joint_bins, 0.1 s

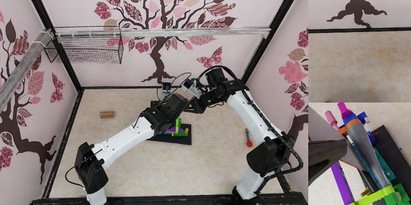R joints 16 101 106 -69 -39 -26, 355 -94 268, 15 70 -70, 81 -50 -32, 20. L joints -52 101 98 -40 -42 -31, 372 7 285, 86 -2 -50, -3 -100 -2, 72. Camera -126 64 894, 64 -1 -77, -3 -100 0

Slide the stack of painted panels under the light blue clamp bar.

128 128 128 128 128 128 55 128 128 128 128 128 128 192
